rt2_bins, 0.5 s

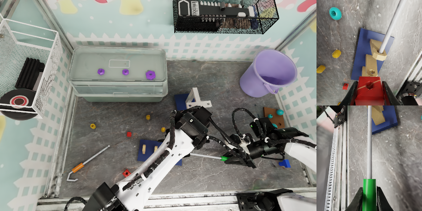R 171 -156 84, -22 74 -64, 87 -15 -47, 19. L 219 76 137, -2 2 -100, -99 -12 1, 32. Camera 127 179 750, 40 -8 -91, -4 -100 7

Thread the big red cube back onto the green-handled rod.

0 128 128 128 128 128 128 255 124 122 121 127 128 98 255
